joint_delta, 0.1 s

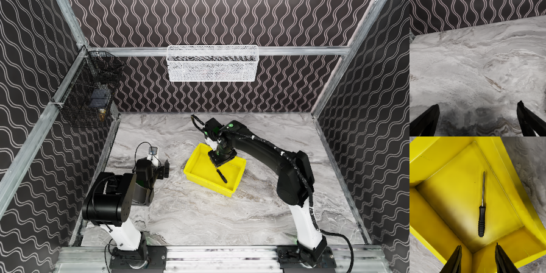R joints 43 124 114 -70 2 11, 345 1 123, 15 8 -99, 52 -85 1, 40. L joints -3 96 20 51 -1 6, 384 286 67, 90 -3 -43, -8 -99 -10, 93. Camera -135 65 910, 62 0 -79, 0 -100 0

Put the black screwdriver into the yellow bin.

R502484501481501499500
